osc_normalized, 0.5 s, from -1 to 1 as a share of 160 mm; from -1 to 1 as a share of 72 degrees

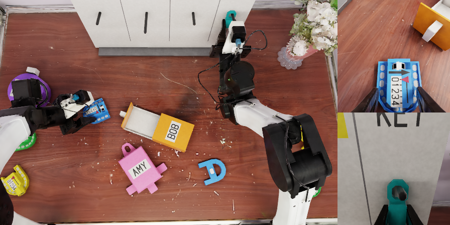R 582 -181 175, 99 -3 11, -3 -100 -1, 21. L 374 240 33, 29 -64 -71, -91 -41 0, 53. Camera 159 2 859, 24 -1 -97, -2 -100 1

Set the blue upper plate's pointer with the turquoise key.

[0.000, 0.000, 0.000, 0.000, 0.000, 0.000, 1.00, -0.004, 0.000, 0.001, 0.002, 0.000, 0.001, 0.77]
